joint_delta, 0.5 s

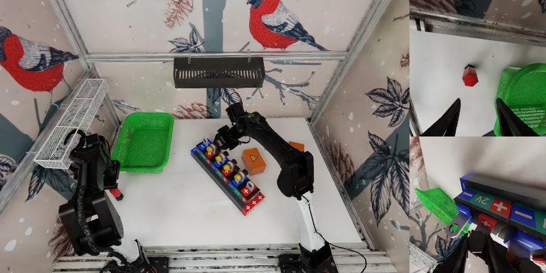R joints 28 134 130 -60 -26 79, 458 8 142, 15 56 -81, -69 -53 -50, 26. L joints 23 90 74 -64 -3 -72, 287 437 133, 12 13 -98, 99 8 13, 56. Camera -111 72 887, 64 -1 -77, -2 -100 0

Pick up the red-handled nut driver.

R501504503498495496474 L513538493501481436499
